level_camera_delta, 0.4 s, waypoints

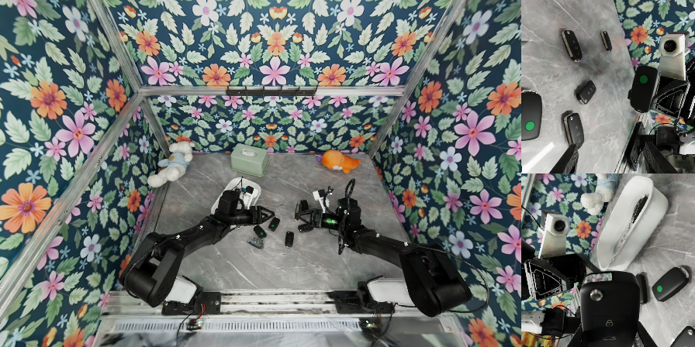R 153 746 394, -91 25 33, 35 88 33, 32. L 33 746 396, 90 36 25, 42 -85 -32, 55. Camera 896, 0 78 63, 100 0 0

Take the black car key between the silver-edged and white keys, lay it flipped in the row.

R608557538468530427483 L493570501496505587501
